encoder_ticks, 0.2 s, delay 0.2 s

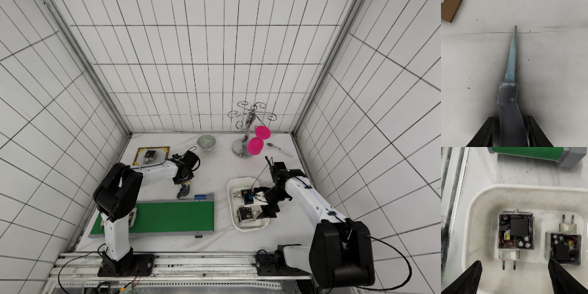R joints 2 79 51 -66 -28 -98, 193 -218 102, -9 47 -88, 99 17 -1, 77. L joints -31 118 75 -33 -23 -55, 395 145 15, 39 21 -90, 45 -89 -2, 34. Camera -54 -65 800, 65 0 -76, 0 -100 0
2076,2946,2624,1294,1729,936,77,1697,3394,2901,1673,1791,1424,34

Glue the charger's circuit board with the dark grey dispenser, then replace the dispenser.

2076,2946,2624,1294,1729,936,78,1752,3321,3018,1488,1829,1473,20
